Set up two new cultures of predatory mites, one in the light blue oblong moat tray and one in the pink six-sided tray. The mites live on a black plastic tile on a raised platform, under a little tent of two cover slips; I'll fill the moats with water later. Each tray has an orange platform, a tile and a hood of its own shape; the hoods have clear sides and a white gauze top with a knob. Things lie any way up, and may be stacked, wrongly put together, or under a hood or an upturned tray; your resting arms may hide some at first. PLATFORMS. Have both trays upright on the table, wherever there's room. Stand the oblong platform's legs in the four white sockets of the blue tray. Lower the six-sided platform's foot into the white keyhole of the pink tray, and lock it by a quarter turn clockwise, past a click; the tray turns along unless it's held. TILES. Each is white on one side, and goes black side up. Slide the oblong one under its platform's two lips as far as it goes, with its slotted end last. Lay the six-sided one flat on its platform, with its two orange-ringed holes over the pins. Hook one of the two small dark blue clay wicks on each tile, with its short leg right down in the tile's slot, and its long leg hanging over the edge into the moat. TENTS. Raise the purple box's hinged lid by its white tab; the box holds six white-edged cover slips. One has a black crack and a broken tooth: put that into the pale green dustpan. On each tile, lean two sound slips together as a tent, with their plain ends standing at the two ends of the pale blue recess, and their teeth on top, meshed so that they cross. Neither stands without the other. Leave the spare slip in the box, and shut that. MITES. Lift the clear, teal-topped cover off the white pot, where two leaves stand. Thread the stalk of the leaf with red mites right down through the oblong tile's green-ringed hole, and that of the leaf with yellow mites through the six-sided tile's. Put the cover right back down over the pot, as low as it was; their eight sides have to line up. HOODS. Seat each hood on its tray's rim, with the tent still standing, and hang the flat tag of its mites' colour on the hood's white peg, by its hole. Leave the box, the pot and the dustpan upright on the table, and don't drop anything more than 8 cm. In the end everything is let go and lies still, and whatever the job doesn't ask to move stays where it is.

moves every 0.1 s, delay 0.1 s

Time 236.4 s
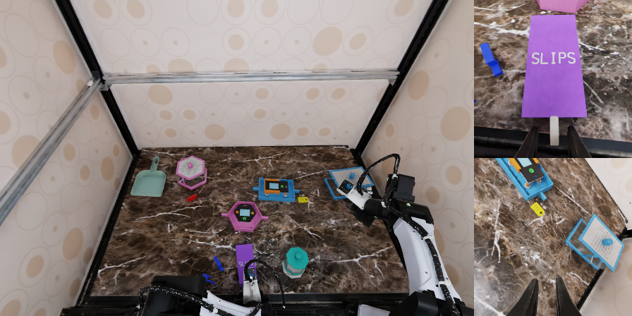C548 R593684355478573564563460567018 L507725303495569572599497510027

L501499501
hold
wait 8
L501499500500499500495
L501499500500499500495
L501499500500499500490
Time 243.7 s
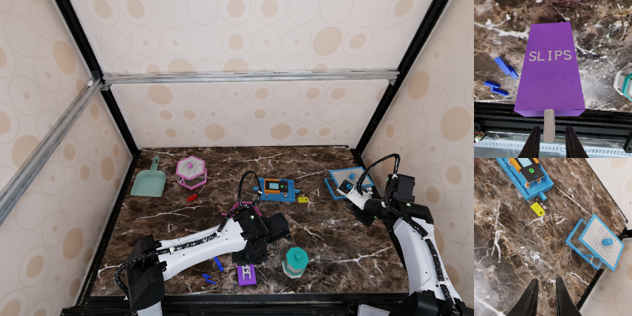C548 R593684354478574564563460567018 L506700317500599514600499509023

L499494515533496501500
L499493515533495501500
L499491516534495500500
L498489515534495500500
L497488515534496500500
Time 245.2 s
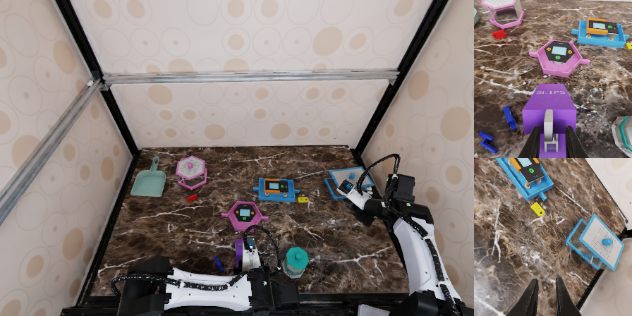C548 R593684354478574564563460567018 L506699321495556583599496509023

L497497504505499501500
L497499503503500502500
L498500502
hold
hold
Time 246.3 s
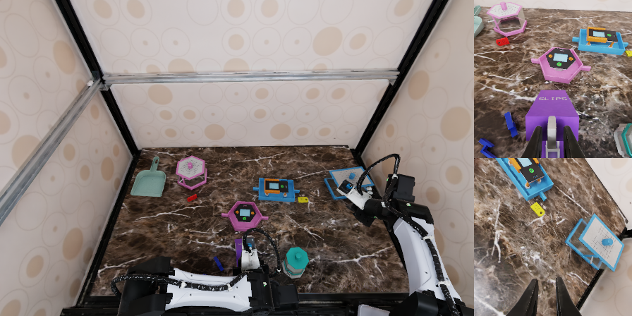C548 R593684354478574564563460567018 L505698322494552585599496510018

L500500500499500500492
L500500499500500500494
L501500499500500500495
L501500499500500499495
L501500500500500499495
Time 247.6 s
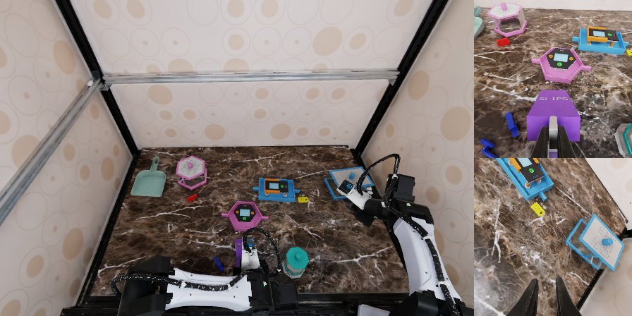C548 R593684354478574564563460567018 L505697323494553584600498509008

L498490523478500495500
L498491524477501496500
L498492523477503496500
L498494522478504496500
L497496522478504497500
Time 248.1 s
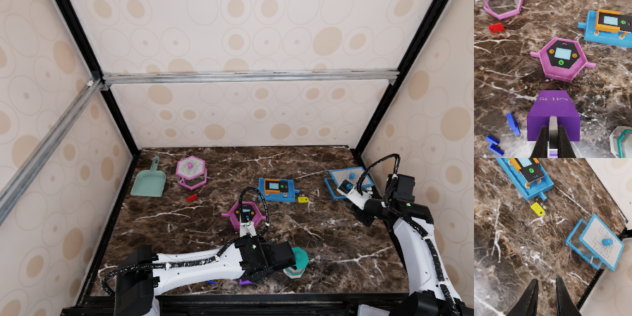C548 R593684354478574564563460567018 L504694332494573568599496513008

L497497522478504497500
L498498522478504497500
L498500522478504497500
L498502521478504497500
L499502513484504498500
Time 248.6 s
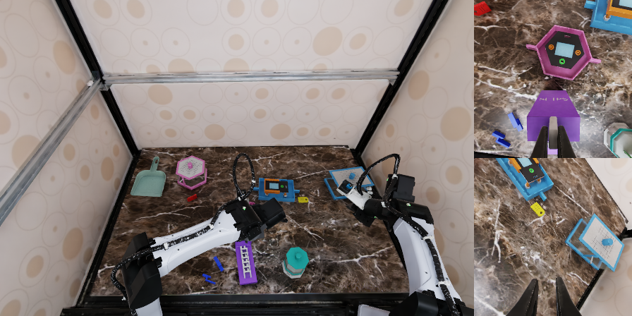C548 R593684354478574564563460567018 L503693342497589545599496514008

L500503511486504498500
L500503510487504498500
L500503511486504498500
L500503507489503498500
L500503505491503499500
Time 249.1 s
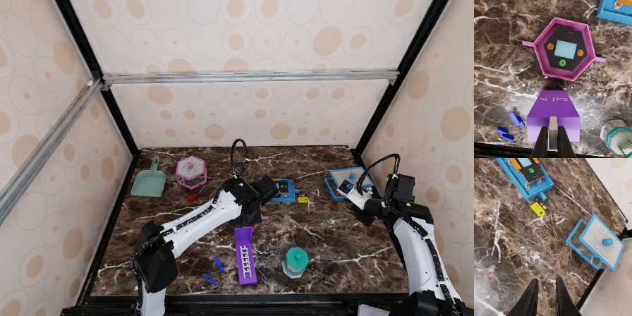C548 R593684354478574564563460567018 L502694348499596528599497514008

L501503504492503499500
L501503505491503498500
L500503505490503498500
L500503505490503498500
L501503503492503498500
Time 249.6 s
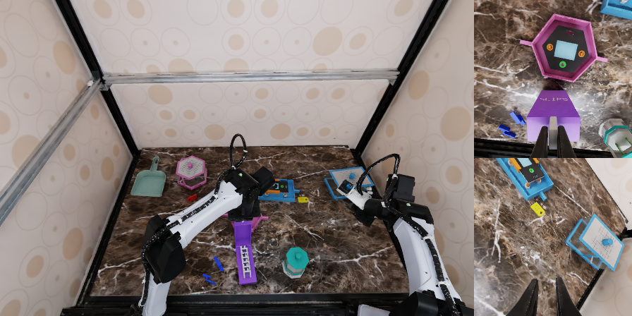C548 R593684354478574564563460567018 L502694351500598519599498514008

L501502500495502499500
L501501498497502499500
L502500498498502499500
L502501498498502499500
L502500498498502499500
L502500498498502499500
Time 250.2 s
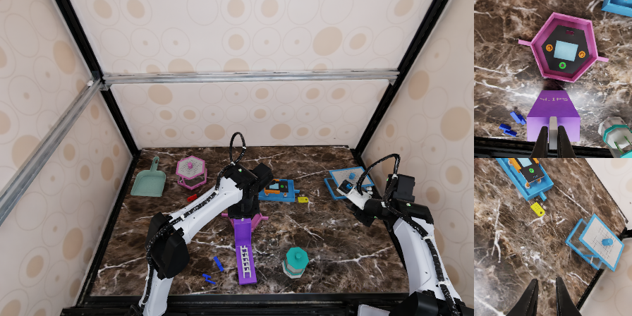C548 R593684354478574564563460567018 L502695352500599516599498513008

L502500498
L502500497
L501500497
L501500497
L500500498
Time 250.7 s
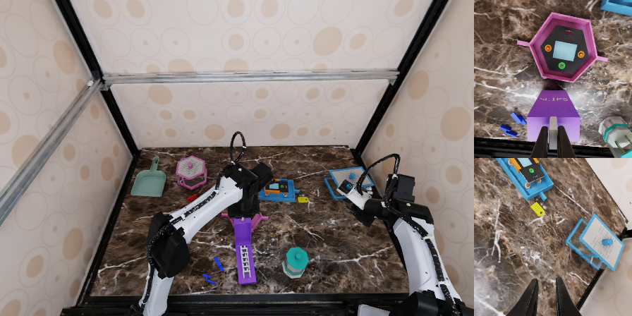C548 R593684354478574564563460567018 L502695352501599515599497512008

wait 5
L500500498499500500521
L500500498499500500521
L500500501500499500514
L500499504
L501499505503498500500
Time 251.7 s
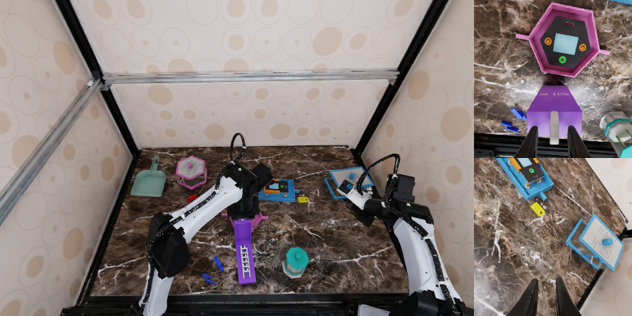C548 R593684354478574564563460567018 L502695350501599511599498511028

L501499505503499500500
L501499505503499500500
L500499505
L500499504
L500499503
L500499502
hold
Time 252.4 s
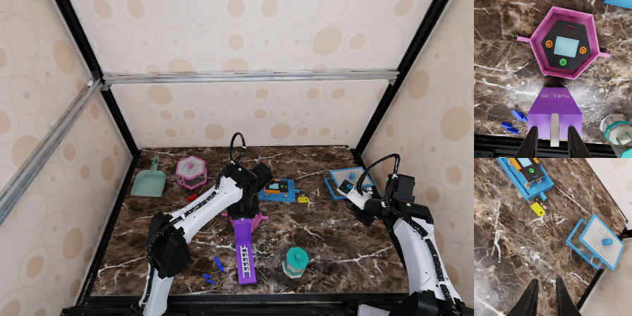C548 R593684354478574564563460567018 L502695351501599513599498512028

hold
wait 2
L502496500
L503493501501500498500
L503489500
L501488498
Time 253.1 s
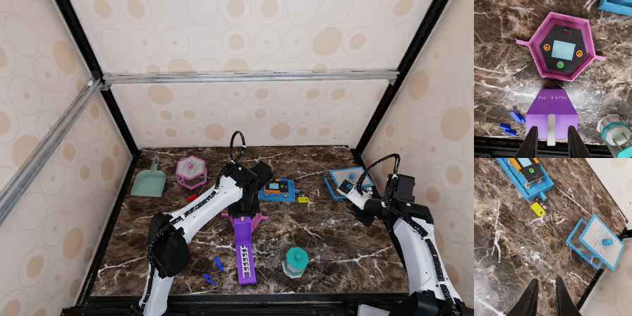C548 R593684354478574564563460567018 L503694352502599515599496512028

L500479495501501499500
L498474492501501498500
L497477486503501499514
L498480481505500500514
L499487472510500501508
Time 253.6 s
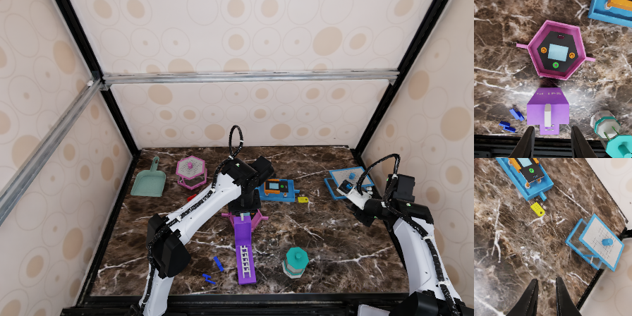C548 R593684354478574564563460567018 L504688352504598518599494512038

L499492466514500502500
L499501465518499502500
L503508469521498500500
L504509479520497499500
L505512483521496498500
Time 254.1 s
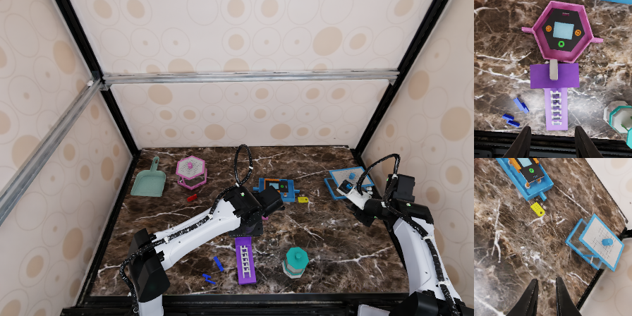C548 R593684354478574564563460567018 L503691336498595531600499508042

L506514484521496497500
L504517481521496498500
L505518480520496497500
L505518482521496497500
L503519483520496497500
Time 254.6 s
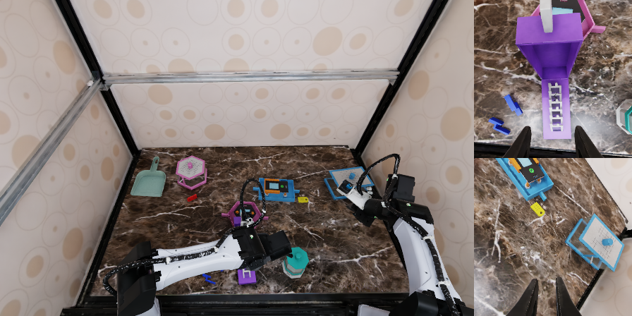C548 R593684354478574564563460567018 L505702325496586550600500507042

L502521483519496497500
L501522485518496497500
L500523487516496498500
L499520492513496500500
L498518495511496500500
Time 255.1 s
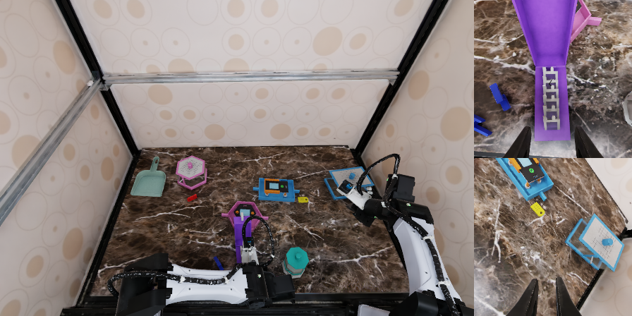C548 R593684354478574564563460567018 L507712316498576565600497507042

L497515497509497500500
L495514497508498501500
L494513497507499502500
L494511498506499503500
L493510498505500503500
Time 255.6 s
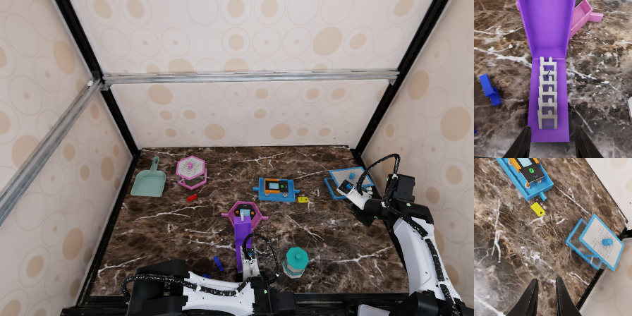C548 R593684354478574564563460567018 L508718314497570571599494509042

L493509498505500503500
L492509498505500503500
L493510498505500504500
L492507499504500504500
L492505500503500504500
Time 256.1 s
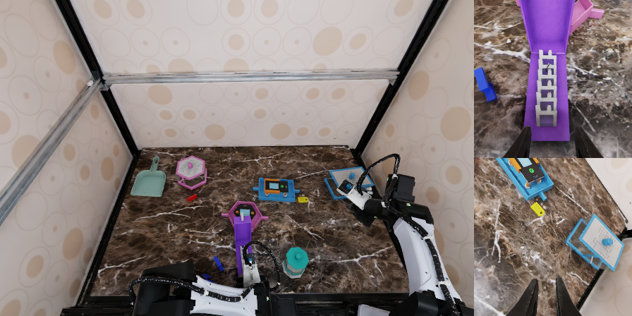C548 R593684354478574564563460567018 L508721313497568573599493510042

L491502501503500504500
L491501502503501504500
L491501501503501504500
L491501501503501505500
L493501501502501504500
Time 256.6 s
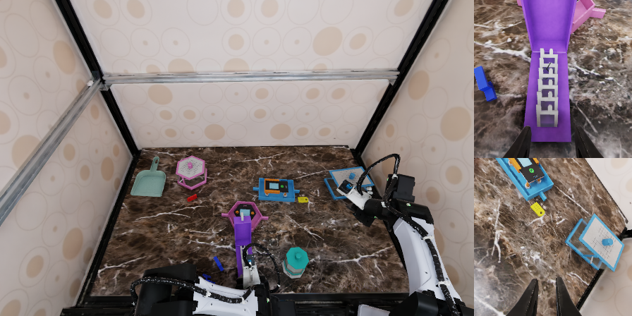C548 R593684354478574564563460567018 L507722313497567574599494510042

L495500501501501503500
L495501501501500503500
L496500500
L498500500
hold
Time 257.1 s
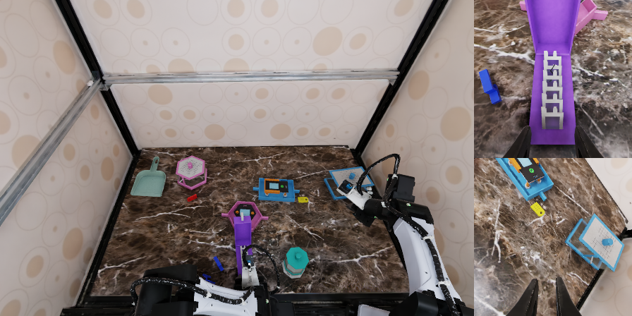C548 R593684354478574564563460567018 L506722313496566575599496510042

hold
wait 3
L501503503
L500506505
L500509507
L501508506
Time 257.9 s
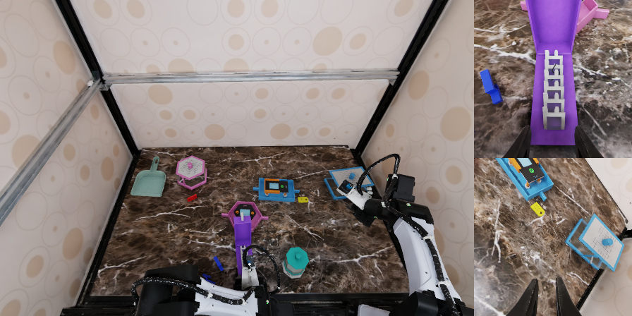C548 R593684354478574564563460567018 L506723313495566575600497509042

L501508507
L502507508
L501508508
L501509509
L501507507
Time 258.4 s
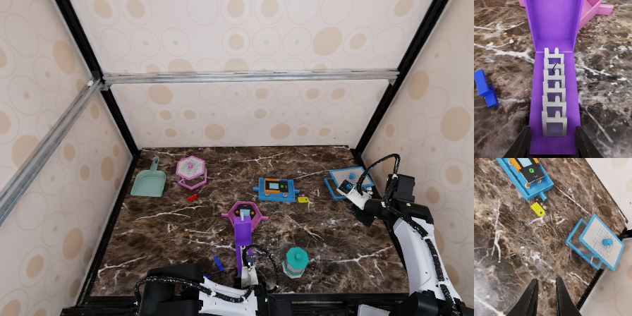C548 R593684354478574564563460567018 L505726315495566575600497509042

L502504505
L502502504
L502501504
L501501504
L501501504
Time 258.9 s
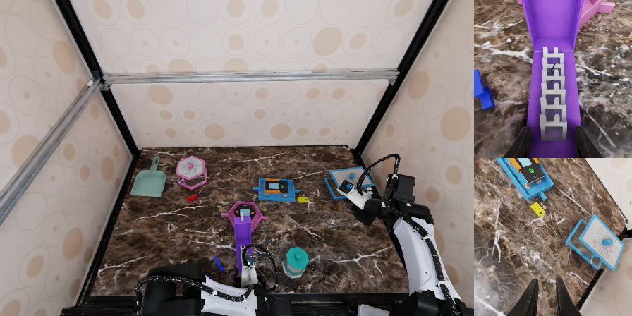C548 R593684354478574564563460567018 L506727315495566575600497509042

L500501503
hold
hold
hold
hold
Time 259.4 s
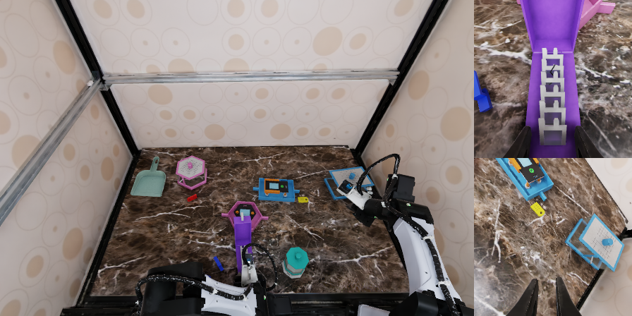C548 R593684354478574564563460567018 L506727316496566575600496509042

L500499500500499500495
L500499500500500500495
L500499500500500500494
L500499500500500500494
L500499500500500500494
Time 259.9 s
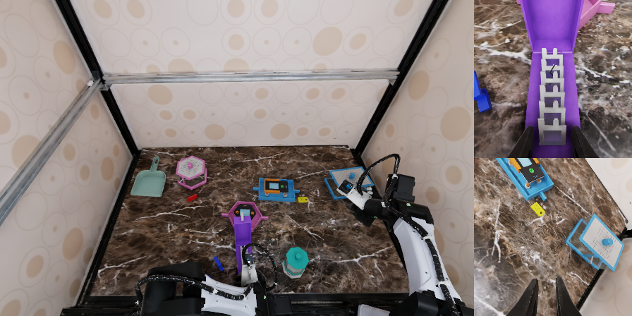C548 R593684354478574564563460567018 L506727316496566575600496509035

L500499500500500500494
L500499500500500500494
L500499500500500500494
L500499500500500500494
L500500500500500500494
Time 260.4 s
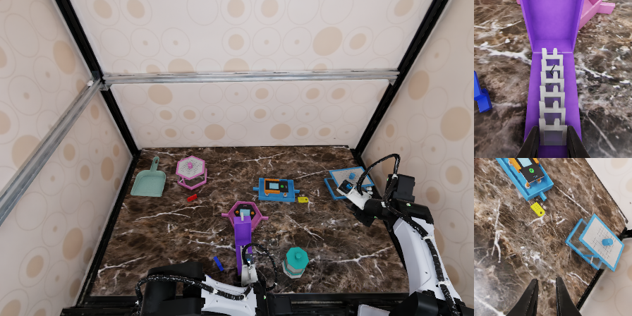C548 R593684354478574564563460567018 L506727316496566575600496509025

L500499500500500500495
L500500500500500500495
L500500500500500500507
hold
hold
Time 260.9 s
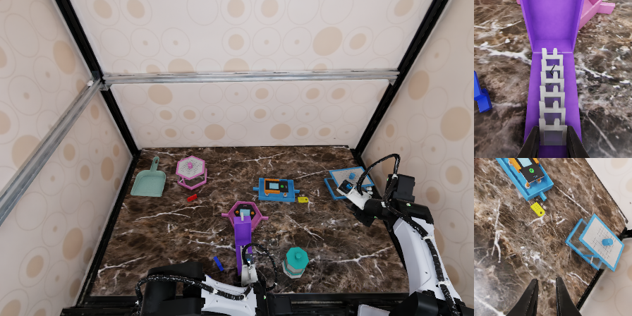C548 R593684354478574564563460567018 L506727316496566575600496509025

hold
L500499499
L501498497
L500496500
L500494503
L500492505
L500490507
L500491505
